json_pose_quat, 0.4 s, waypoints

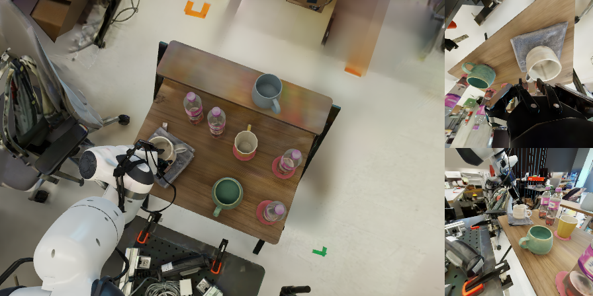R 538 179 153, 38 -26 -89, 48 88 -6, 44. Camera 391 -90 1264, 22 10 -97, 40 -91 0
{"arm": {"position": [0.538, 0.179, 0.153], "rotation": [0.220, 0.235, 0.943, -0.085], "gripper": 0.044}}

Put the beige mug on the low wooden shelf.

{"arm": {"position": [0.515, 0.197, 0.148], "rotation": [0.219, 0.247, 0.940, -0.092]}}
